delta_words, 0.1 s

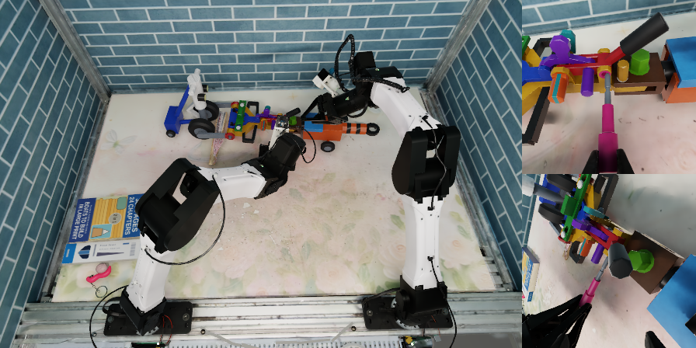R 130 703 601, -77 64 10, 62 68 39, 55. L 40 757 548, 7 51 86, 99 6 -11, 14. Camera 833, -1 86 51, 100 1 0

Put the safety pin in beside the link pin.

R right 0 tipaway 0 open 1 L right 1 down 1 away 4 tipaway 0 close 14
